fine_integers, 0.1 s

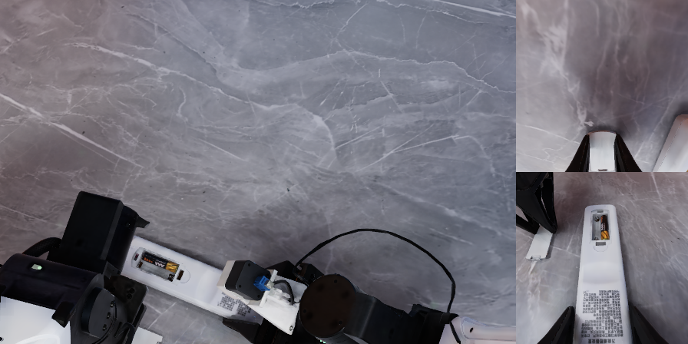R 247 -18 16, 51 63 -59, 76 -65 -4, 48. L 263 130 16, -2 -1 -100, 76 -65 -1, 24. Camera 150 -3 768, 30 -10 -95, -32 -95 0
24668,-1770,1590,-22686,-10133,-11220,4821,26257,12969,1603,28546,13113,-271,2392

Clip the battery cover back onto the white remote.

24665,-1766,1593,-22680,-10149,-11224,418,26207,13002,3633,28547,13114,-273,1780
